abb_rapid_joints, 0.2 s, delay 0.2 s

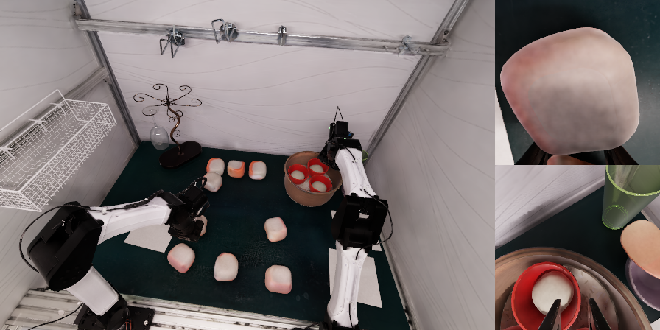R joints -2 134 133 -54 11 28, 586 -356 162, 55 -21 -80, -50 -86 -12, 24. L joints -31 94 56 -43 -4 -24, 268 157 34, 17 -2 -99, -13 -99 0, 51. Camera -91 -58 804, 69 4 -72, 10 -99 4
T_ROB_R: MoveAbsJ [-1.7,134.0,132.7,-53.9,10.8,27.6], vmax, fine, tool0;
T_ROB_R: g_MoveTo 24.3;
T_ROB_L: MoveAbsJ [-31.1,94.2,56.3,-43.3,-4.4,-23.5], vmax, fine, tool0;
T_ROB_L: g_MoveTo 50.6;

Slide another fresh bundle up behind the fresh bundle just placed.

T_ROB_R: g_MoveTo 23.9;
T_ROB_L: MoveAbsJ [-28.5,101.9,63.7,-33.9,-8.1,-23.7], vmax, fine, tool0;
T_ROB_L: g_MoveTo 49.6;
